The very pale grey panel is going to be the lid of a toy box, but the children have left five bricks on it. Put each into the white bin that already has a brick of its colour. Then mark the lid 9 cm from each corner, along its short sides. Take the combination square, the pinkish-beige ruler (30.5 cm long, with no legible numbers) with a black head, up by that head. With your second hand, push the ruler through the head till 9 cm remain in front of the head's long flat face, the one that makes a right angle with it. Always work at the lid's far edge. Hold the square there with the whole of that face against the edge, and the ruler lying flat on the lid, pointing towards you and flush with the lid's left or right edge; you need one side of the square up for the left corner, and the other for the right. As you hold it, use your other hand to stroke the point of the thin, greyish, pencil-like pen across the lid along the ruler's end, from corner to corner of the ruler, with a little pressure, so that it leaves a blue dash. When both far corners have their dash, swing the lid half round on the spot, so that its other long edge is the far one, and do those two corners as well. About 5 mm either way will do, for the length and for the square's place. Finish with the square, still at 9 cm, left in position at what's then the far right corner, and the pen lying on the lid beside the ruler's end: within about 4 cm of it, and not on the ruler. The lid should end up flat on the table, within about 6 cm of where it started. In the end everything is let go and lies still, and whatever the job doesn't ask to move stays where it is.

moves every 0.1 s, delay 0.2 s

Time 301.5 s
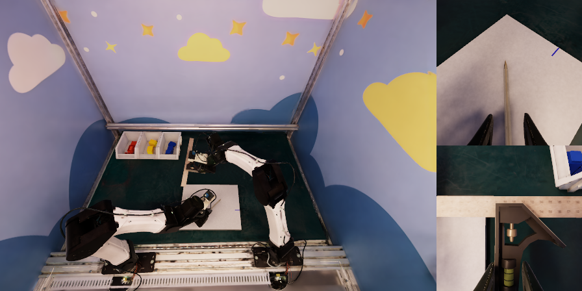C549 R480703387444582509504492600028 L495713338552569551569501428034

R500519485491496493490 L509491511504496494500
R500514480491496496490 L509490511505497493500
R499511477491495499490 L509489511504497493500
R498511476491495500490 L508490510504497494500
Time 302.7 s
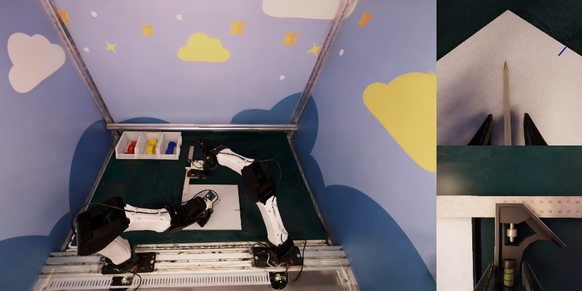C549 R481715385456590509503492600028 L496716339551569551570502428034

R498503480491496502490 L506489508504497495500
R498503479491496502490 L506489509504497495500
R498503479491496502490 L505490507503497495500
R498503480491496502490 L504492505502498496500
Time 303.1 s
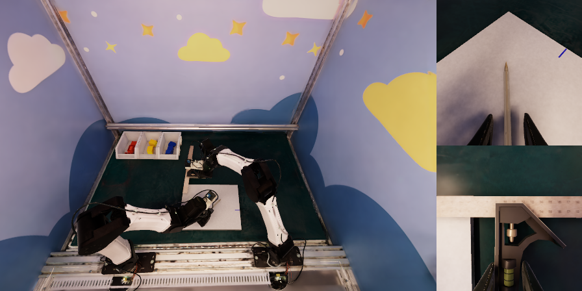C549 R480715386456589509503491600028 L497715339552568553570501429034

R498501482491497502490 L502495503
R498500485493497502490 L501498501
R498499490495498502490
R499499494497499502490
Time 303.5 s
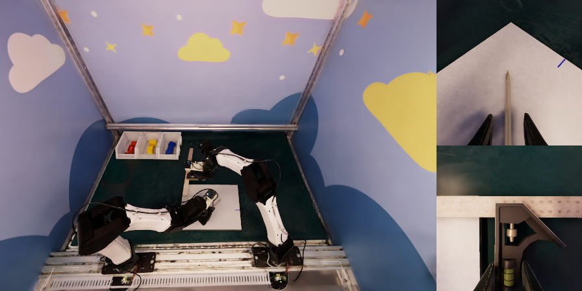C549 R480716382456590503501497600028 L498713341553564555572500430034

R499499497
hold
hold
R500498502
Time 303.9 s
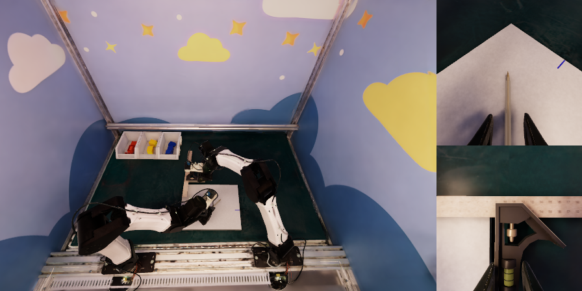C549 R480716380454589500500500600028 L498713341553564555572500430034

R500498502
R500499502
R500499502
R500499502
R500498502
R500499502
R500501500 L502505503
R500502499 L505509506
R500503498 L507512507
R499501498 L505509506
R498500498 L504505505
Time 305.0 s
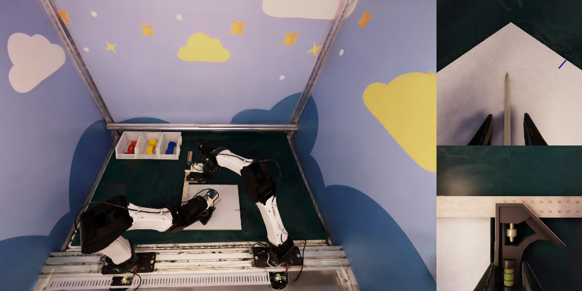C549 R480718380455589499500501600028 L499716342552565555572501430034

R497499498 L504504505
R496499498 L503505504
R496498497 L502508504
R496499496502499500490 L501508503
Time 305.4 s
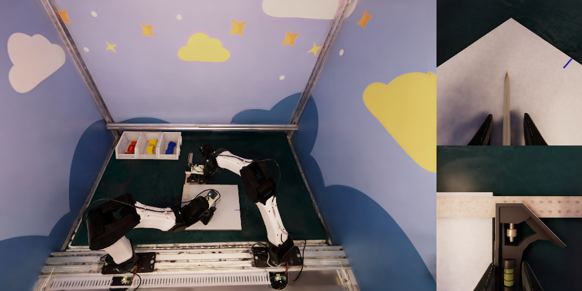C549 R481720379455589499500501600028 L500718342552565555572501431034

R497500495 L501508502
R498499495 L500507501
R499499496 L499505500
R500499496 L498504500
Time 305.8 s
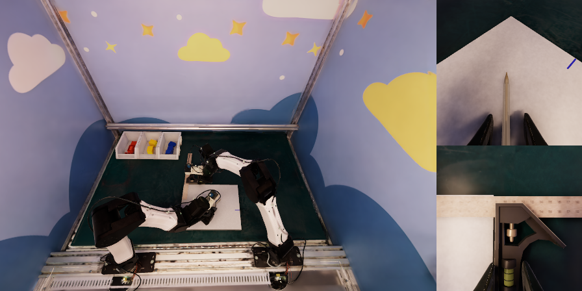C549 R480720379454589499499500600028 L501719343553565555572500431034

R501499496 L497504500
R501499497 L497505500
R501499497 L497505499
R501499498 L496505499
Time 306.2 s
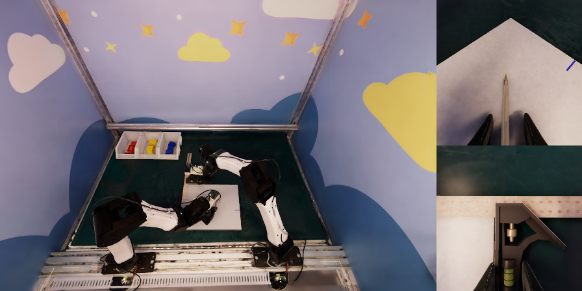C549 R479720378453589500499500600028 L501719343553564556572500431034

R502499499 L496505498
R503499499 L496504499
R502499499 L498503499
R502500500 L499502499
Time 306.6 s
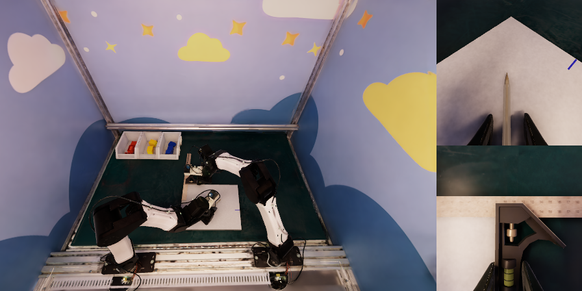C549 R479720378454589500499500600028 L501720343554564555572500431034

hold
L499502499
hold
hold
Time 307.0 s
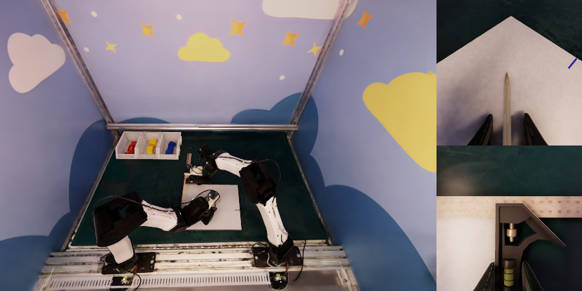C549 R479720378454589500499500600028 L501720343554564555572500430034

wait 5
L499503499500499501479
L499504500500499501479
L499504499500500501475
L499503499499500501486
L499504498499500501493
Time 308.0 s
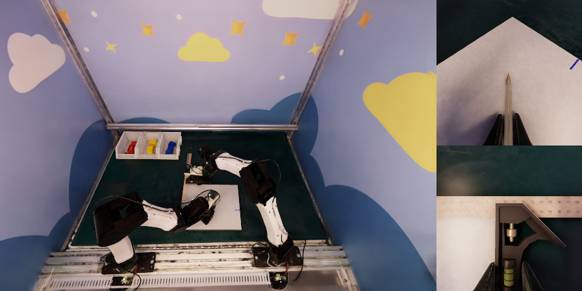C549 R479720378454589500499500600028 L500720344553563556572501431010

L499504497499500501493
L499504497499500501493
L499504498
L498503499
L498491499
L498479499
L493470500498503504493
L490461502497506506493
L486460504496512509493
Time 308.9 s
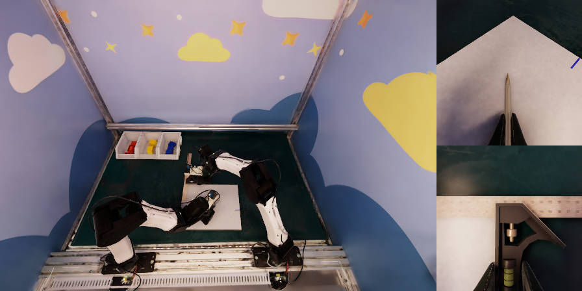C549 R479720378455589500500500600028 L499720343551566555572502431007

L481464508496516511493
L476473505495520515493
L474479501493522517493
L475479498493524517493
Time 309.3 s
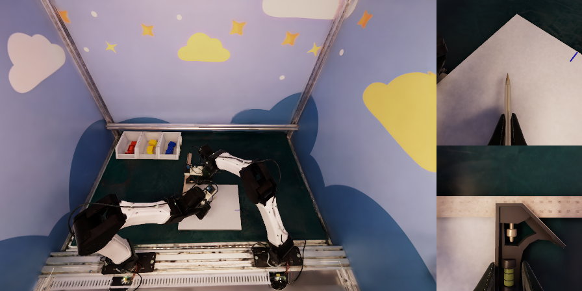C549 R479720378455589500500500600028 L493712345548574548567505426007

L475475498493525516493
L474474498494525515493
L473475498494525516493
L471478497493525516493
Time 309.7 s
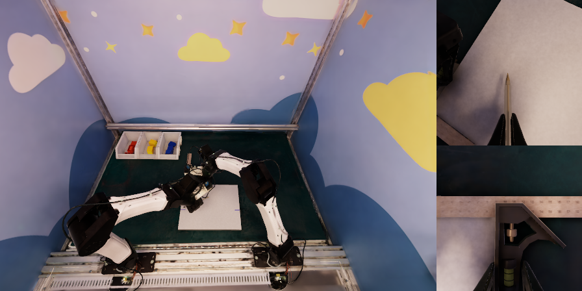C549 R479720378455589500499500600028 L483709348539587530549508413007

L470482496492525517493
L468485496491525518493
L467485495490525518493
L467486495491524517493
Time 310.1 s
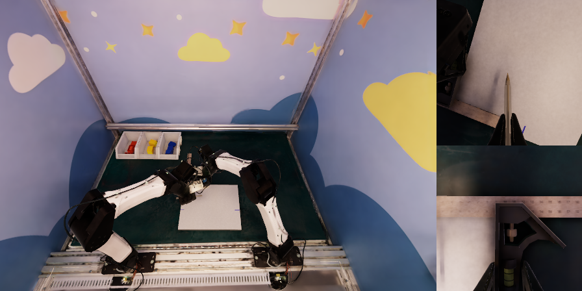C549 R479720378455589500499500600028 L474705350527595517528509405007

L467488496492522516493
L471491495493518513493
L477496496496512510493
L483499497498508506493
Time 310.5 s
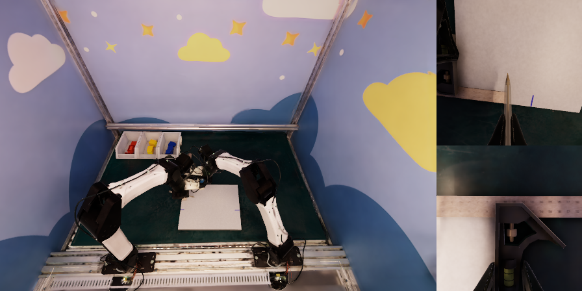C549 R479720378455589500499499600028 L466704350514599504508503400007

L487499500499505503493
L488501500499504502493
L489503499499503502493
L490504499499502502493
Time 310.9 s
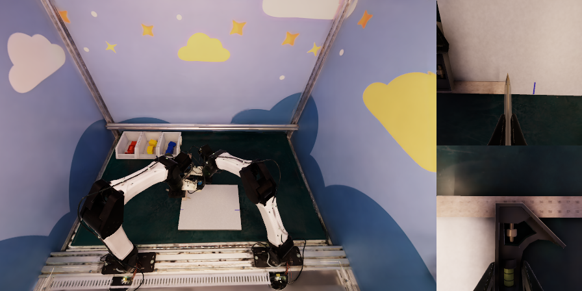C549 R479720378455589500499499600028 L463705351511599502502502400007

L491503500
L492502501500502501493
L494500501
L496497501
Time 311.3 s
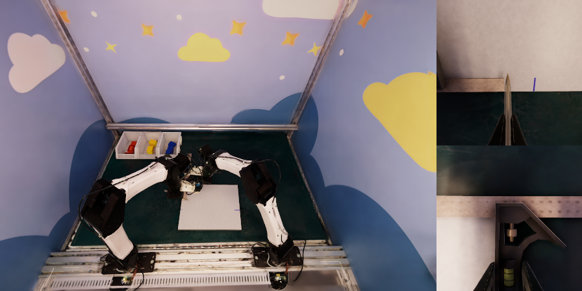C549 R479720378455589500499499600028 L460708350509600500500500400007

L496496501
L496495501
L496495500
L497495500
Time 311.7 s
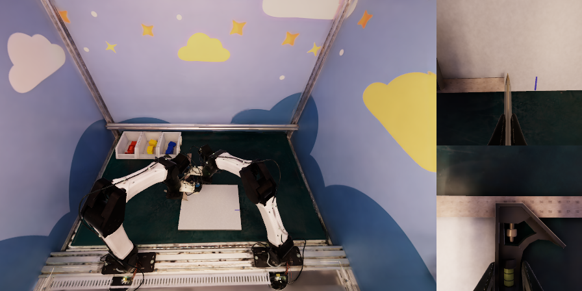C549 R479720378455589500499499600028 L460709350508600500499500400007

L497496500
L498496500
L499496500
L500496500
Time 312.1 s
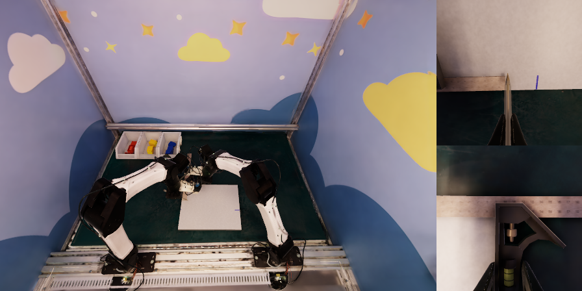C549 R479720378455589500499499600028 L459709351508600500499500400007

L500496499
L500496500
L500496500
L501496500
L501496501
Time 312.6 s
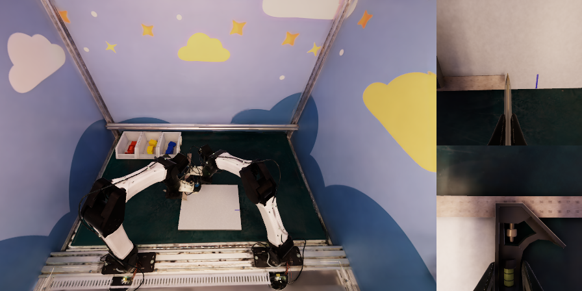C549 R479720378455589500499499600028 L459709351508600500499500400007

L501497501
L501498501
hold
hold
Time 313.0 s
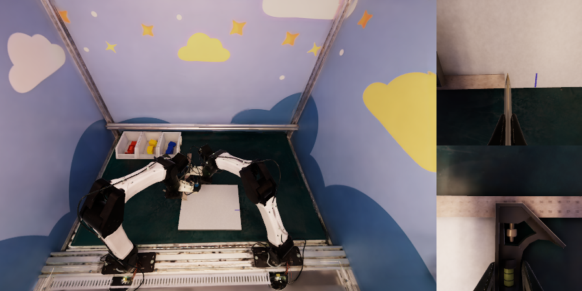C549 R479720378455589500499499600028 L459708351508600500499500400007

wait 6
L500503500
L501506500500499500493
L501509500
L500511500499498500493
L498514497
L495516494497498503493
L493517492496498504493
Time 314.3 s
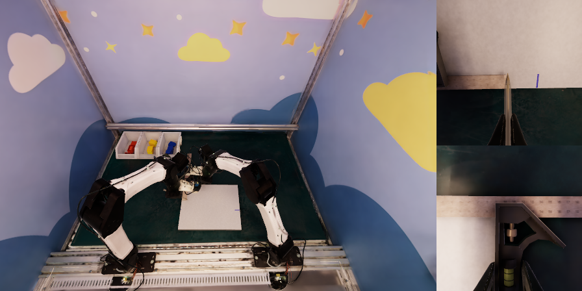C549 R479720378455589500499499600028 L459708351509600501499501400007

L492517492495498505493
L491518491494499505493
L491520490494499506493
L492519491494499505493
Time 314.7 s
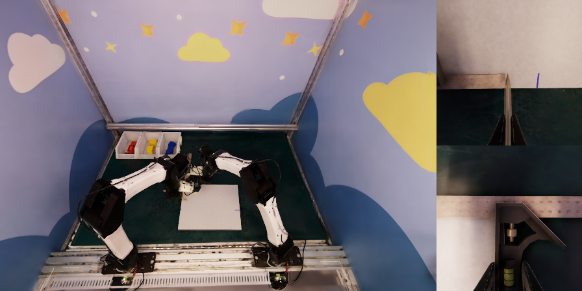C549 R479720378455589500499499600028 L459709351508600501499501400007

L493519491494499505493
L490517492495499504493
L487516492495499504493
L484516492495499503493
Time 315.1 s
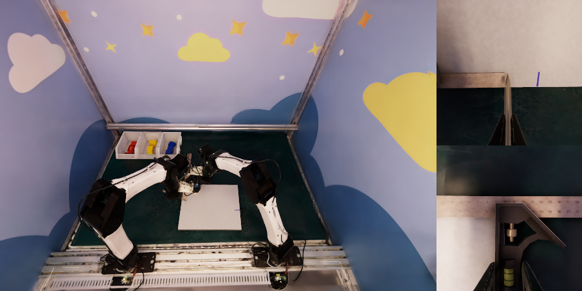C549 R479720378455589500499499600028 L458710350506600500500500400007

L483513494496499503493
L483512494496500502493
L481511494497500503493
L479511493497500503493
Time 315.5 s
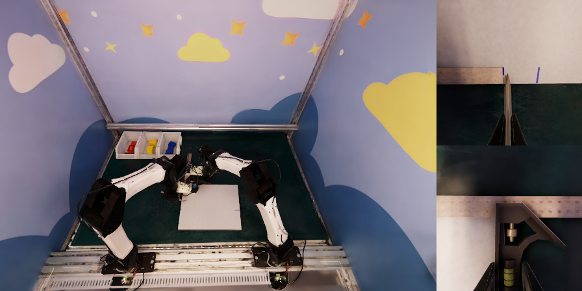C549 R479720378455589500499499600028 L456711350506600499501498400007

L479510493497501503493
L480510492497501503493
L480511492496501503493
L482509492496501503493
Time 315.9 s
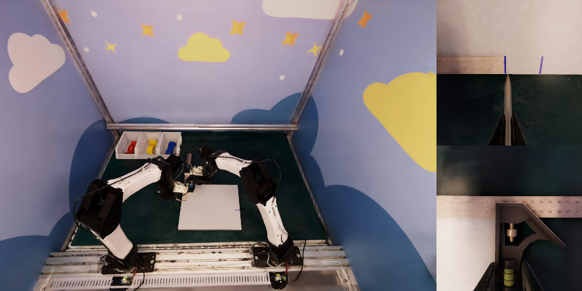C549 R479720378455589500499499600028 L451711350506600499502499400007

L484506493497502502493
L487501493498502500493
L489497492499502499493
L492494492
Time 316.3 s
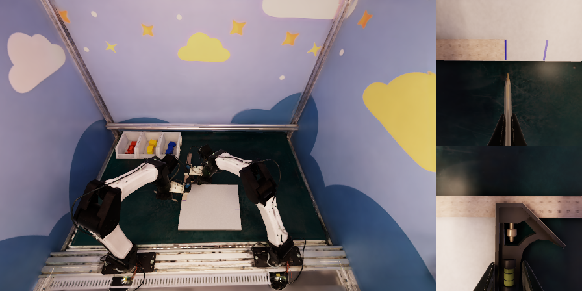C549 R479720378455589500499499600028 L447712351505600499502499400007

L494493491499501498493
L495493491498501498493
L496492492499501497493
L499496493498501497493
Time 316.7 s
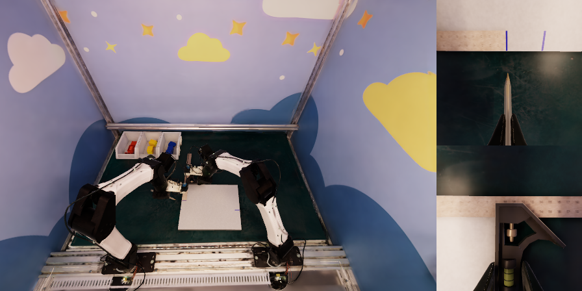C549 R479720378455589500499499600028 L445708351506600502501502400007

L501500494497501497493
L502503494497501498493
L502504495497500498493
L502504496497500498493
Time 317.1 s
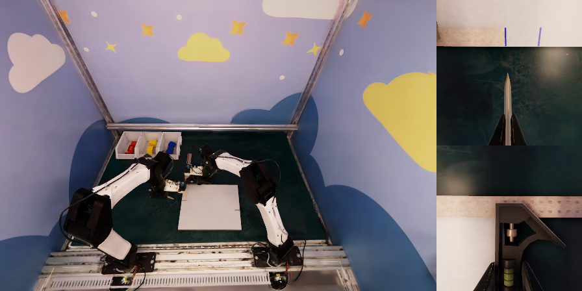C549 R479720378455589500499499600028 L444705350507600503501503400007

L502504496497500498493
L501504496
L500504496
L500504497
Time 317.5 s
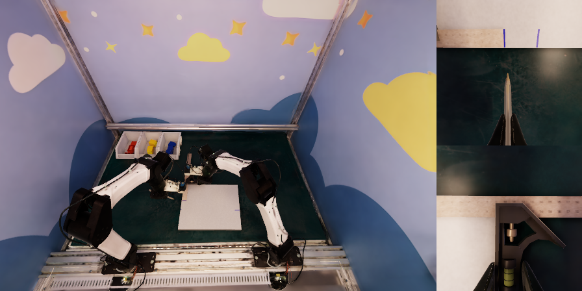C549 R479720378455589500499499600028 L444705350509600502501502400007

L499504497
L499504497
L499504498
L499503498
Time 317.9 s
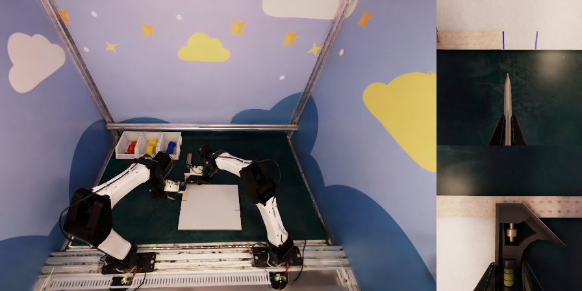C549 R479720378455589500499499600028 L444705349509600502501501400007

L499502499
L499502499
hold
hold
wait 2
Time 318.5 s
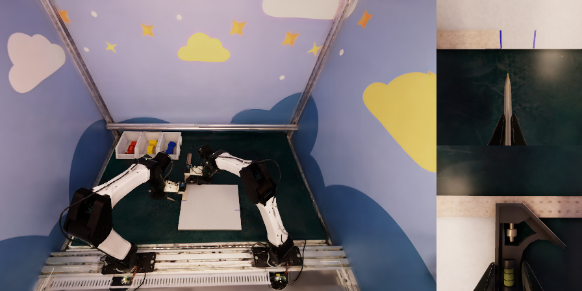C549 R479720378455589500499499600028 L444706349509600500501500400007

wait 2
L500486500
L500472500
L502459500
L504451501503498499493
R500491506 L512462494505492496493
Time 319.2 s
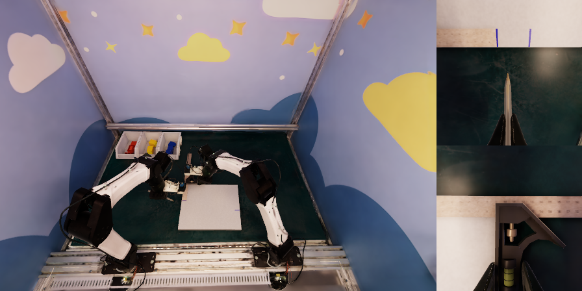C549 R479720378455589500499499600028 L444702349509600499501499400007

R500482512 L520474487507485494493
R499472517501500503490 L528486483509480491493
R497467520502499506490 L533495483510476490493
R497462515502499513490 L534501488512473488493
